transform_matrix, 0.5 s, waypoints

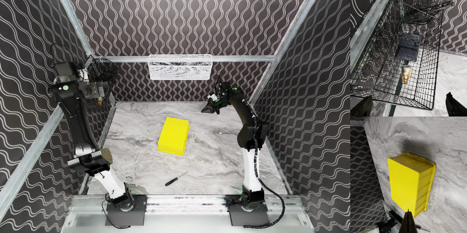R 488 -117 189, 10 73 -68, -12 -67 -73, 0. L 414 465 420, 72 24 -65, 27 -96 -5, 92. Camera -122 57 889, 63 0 -78, 0 -100 0
right matrix: 0.988 -0.116 0.101 0.488 -0.153 -0.670 0.726 -0.117 -0.017 -0.733 -0.680 0.189; gripper: 0.000
left matrix: 0.634 0.269 0.725 0.414 0.137 -0.962 0.237 0.465 0.761 -0.051 -0.647 0.420; gripper: 0.092

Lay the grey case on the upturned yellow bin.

right matrix: 0.987 -0.122 0.105 0.487 -0.160 -0.670 0.725 -0.117 -0.018 -0.732 -0.681 0.189
left matrix: 0.661 0.281 0.696 0.410 0.148 -0.958 0.246 0.474 0.735 -0.060 -0.675 0.414; gripper: 0.093
